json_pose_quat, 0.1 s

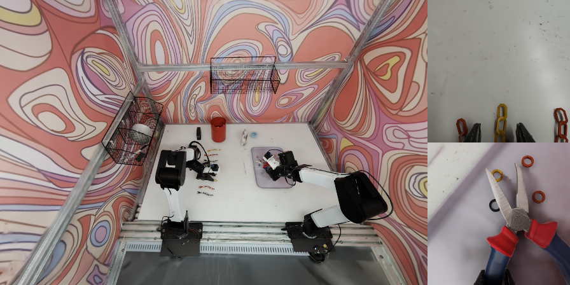R 306 -175 31, 47 32 -82, 58 -82 1, 17. L 276 154 22, -18 -68 -71, -97 26 0, 31. Camera -154 115 880, 63 3 -78, 0 -100 -4
{"right": {"position": [0.306, -0.175, 0.031], "rotation": [0.084, -0.909, -0.292, -0.286], "gripper": 0.017}, "left": {"position": [0.276, 0.154, 0.022], "rotation": [0.299, 0.563, -0.735, 0.231], "gripper": 0.031}}

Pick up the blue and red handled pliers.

{"right": {"position": [0.303, -0.176, 0.023], "rotation": [0.084, -0.913, -0.292, -0.273], "gripper": 0.010}, "left": {"rotation": [0.300, 0.563, -0.734, 0.231], "gripper": 0.030}}
